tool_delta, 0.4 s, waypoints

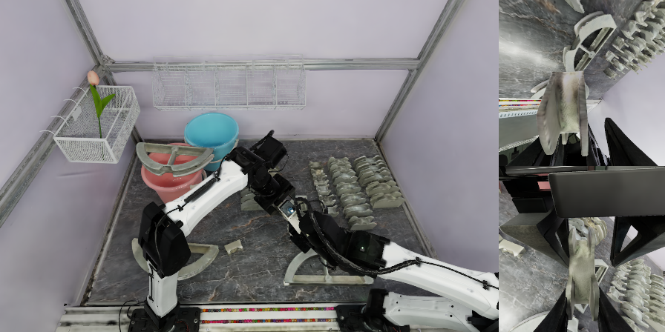R 134 667 348, -33 58 74, 70 -38 61, 32. L 110 656 388, 56 83 -6, 68 -42 60, 58. Camera 864, 0 77 64, 100 0 0

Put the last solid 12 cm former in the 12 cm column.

R507516495495507508468 L502487471505501501501
